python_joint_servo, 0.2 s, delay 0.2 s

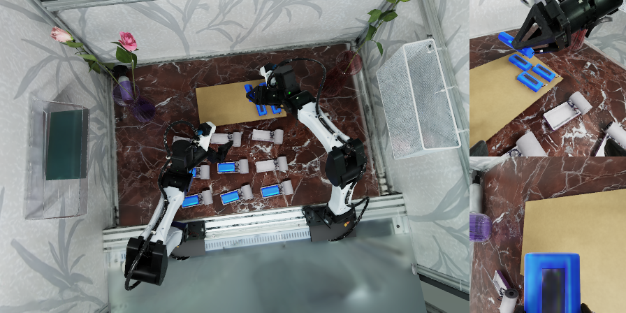R joints 20 122 97 -23 -30 34, 492 -40 141, 36 67 -65, 11 -72 -68, 37. L joints -18 75 38 13 33 -4, 330 95 199, 55 -76 -34, -71 -64 28, 86. Camera 108 72 1103, 16 -2 -99, -11 -99 0
right.servo_j([0.341, 2.130, 1.691, -0.408, -0.532, 0.586])
right.gripper.move(0.037)
left.servo_j([-0.322, 1.303, 0.656, 0.234, 0.570, -0.065])
left.gripper.move(0.086)

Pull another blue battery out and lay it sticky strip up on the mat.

right.servo_j([0.414, 2.292, 1.921, -0.615, -0.157, 0.392])
right.gripper.move(0.000)
left.servo_j([-0.451, 1.180, 0.709, -0.290, 0.246, -0.155])
